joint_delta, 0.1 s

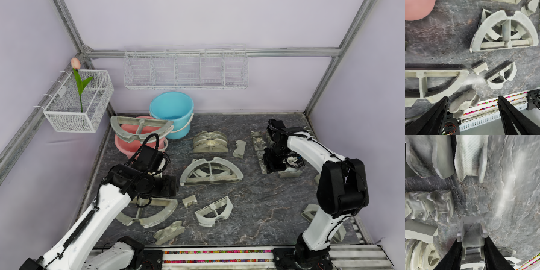R joints 10 103 78 -62 -4 95, 334 -233 81, 4 9 -100, -100 -8 -5, 32. L joints -26 60 60 -67 6 -27, 194 186 178, 28 -27 -92, -4 -96 27, 78. Camera -122 62 864, 64 -1 -77, -1 -100 0

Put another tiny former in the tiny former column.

R494536507504550522468 L503476503440450467501
